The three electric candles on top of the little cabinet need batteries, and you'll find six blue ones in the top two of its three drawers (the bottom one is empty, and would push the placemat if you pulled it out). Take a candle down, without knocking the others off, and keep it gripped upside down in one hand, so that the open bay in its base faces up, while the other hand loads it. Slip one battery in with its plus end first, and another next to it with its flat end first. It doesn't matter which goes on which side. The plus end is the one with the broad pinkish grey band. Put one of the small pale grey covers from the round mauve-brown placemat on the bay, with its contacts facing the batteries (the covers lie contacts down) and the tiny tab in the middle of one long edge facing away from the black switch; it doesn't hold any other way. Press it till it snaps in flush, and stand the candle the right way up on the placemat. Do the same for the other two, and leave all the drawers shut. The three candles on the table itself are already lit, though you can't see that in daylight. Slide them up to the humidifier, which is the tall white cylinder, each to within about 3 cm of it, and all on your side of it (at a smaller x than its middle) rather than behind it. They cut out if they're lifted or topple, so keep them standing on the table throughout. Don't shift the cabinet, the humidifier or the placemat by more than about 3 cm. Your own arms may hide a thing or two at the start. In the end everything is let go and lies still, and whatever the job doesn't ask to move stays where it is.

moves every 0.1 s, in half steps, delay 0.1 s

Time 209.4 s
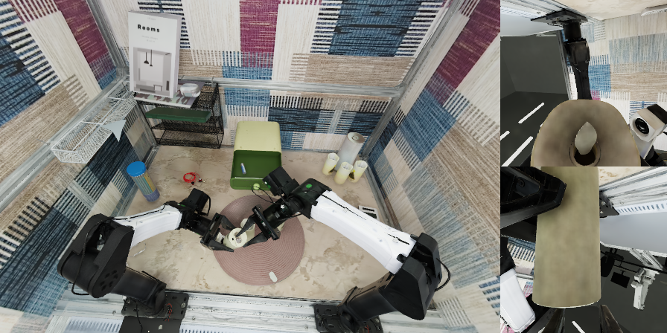C549 R496644309422550462558535427030 L493662314591507459541486590052

R534458555556498496500
R535462567570498493500
R534464581581496488500
R535464591589494483500
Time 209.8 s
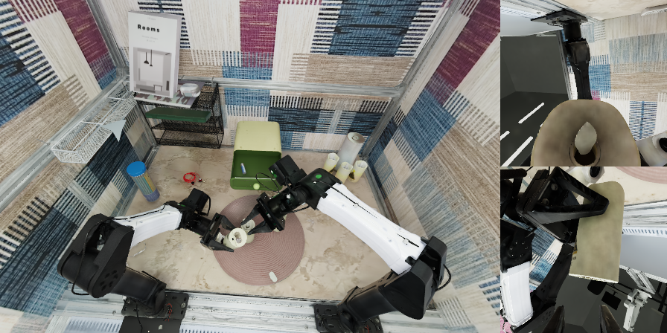C549 R498639316422557473558550436030 L493662314591507459541486590052

R534462603594492478500
R533468611596490474500
R532478619593490467500
R530480624593490463500
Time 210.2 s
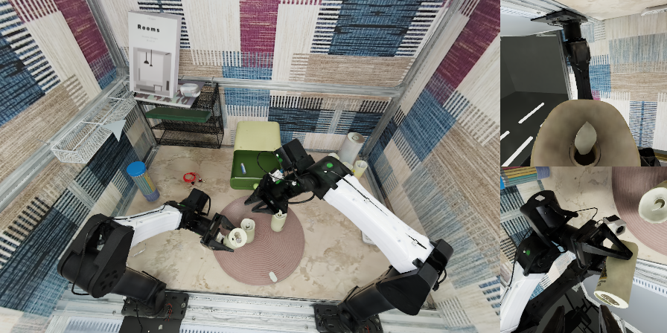C549 R502632332428569503565570469030 L493662314591507459541486590052

R527478632592490459500
R524474636592490455500
R519472647592490453500
R517472651591490449500
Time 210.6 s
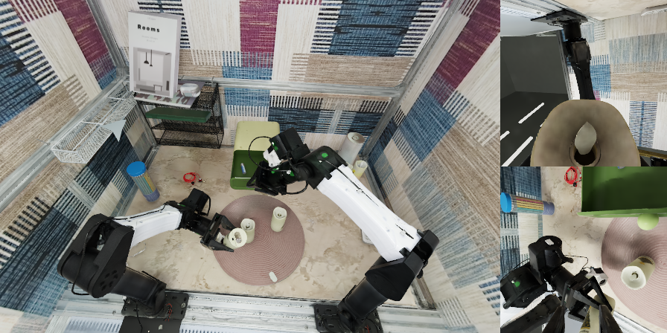C549 R503631349440575528578562501030 L493662314591507459541486590052

R511480652587492443500
R507482652583492441500
R501486647573494442500
R491490636563496445500
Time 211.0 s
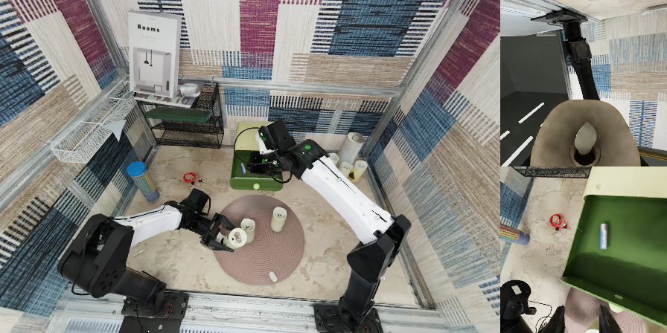C549 R504632368455574550589538523030 L493662314591507459541486590052

R487494608548496457500
R482498582537496466500
R487508548516496478500
R487516527503496488500
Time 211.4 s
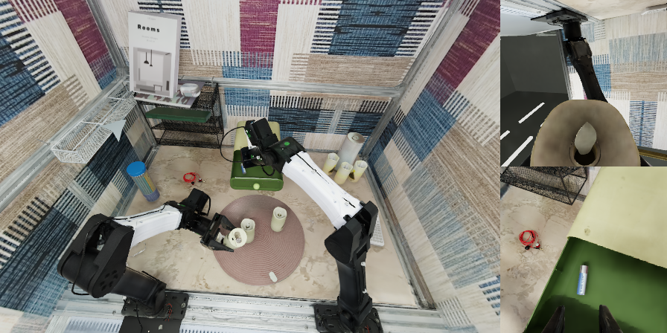C549 R501637385471570565594509533030 L493662314591507459541486590052

R489540509485496495500
R490566497472498497500
R489578493466498499500
R490582497464498502500
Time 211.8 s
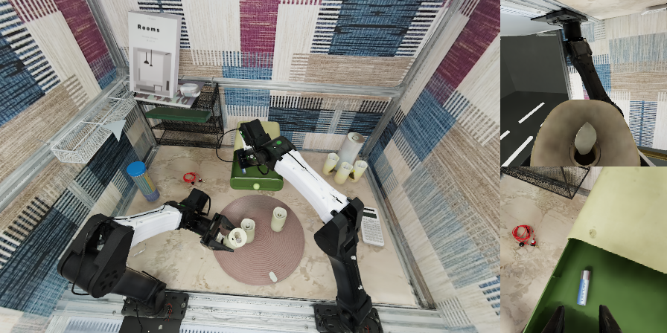C549 R498642388472574562594507534030 L493662314591507459541486590052

R496564496470500503500
R498542498478500504500
R504518500486502503500
R506504503492502505500
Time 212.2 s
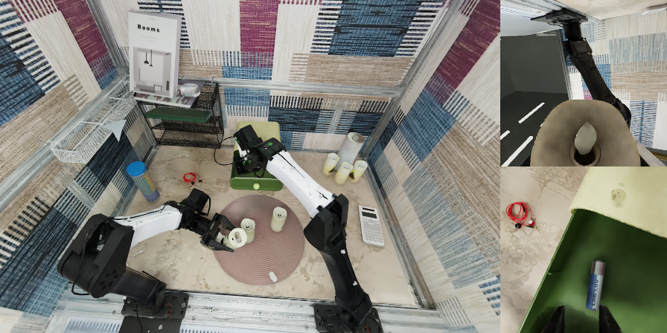C549 R495655386472583548593511534030 L493662314591507459541486590052

R507498505494502505500
R507500505496502504500
R507500505
R507500507
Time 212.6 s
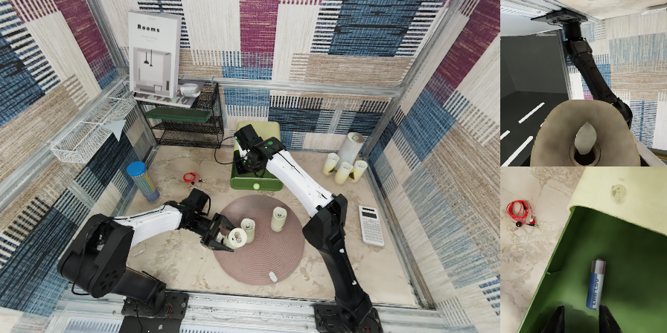C549 R495655386472584547593512534030 L493662314591507459541486590052

R507500507
R507500507
R507500505
R504500504
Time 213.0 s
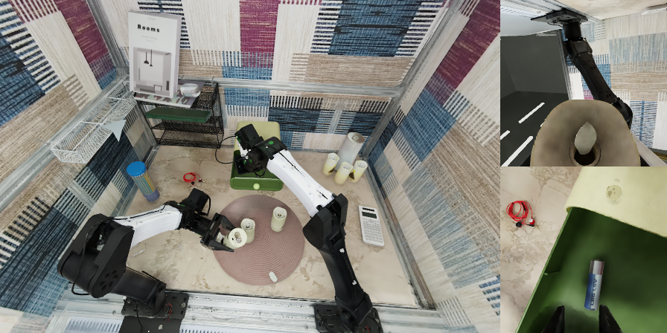C549 R496655387471584547593513533030 L493662314591507459541486590052

hold
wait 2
R500498516510506497500
R499498532520512496500
R497514532520512494500
